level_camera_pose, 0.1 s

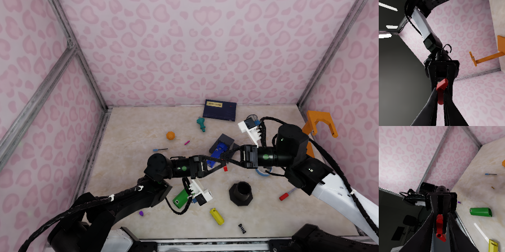R 106 537 319, -98 16 11, 19 83 53, 26. L 94 550 300, 97 -23 -1, 20 82 53, 11. Camera 871, 0 78 63, 100 0 0
R526634330402516511519583553026 L524638325597477499520582553011

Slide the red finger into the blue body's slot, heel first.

R526634330402515511519583553025 L524637325597476499520582553000
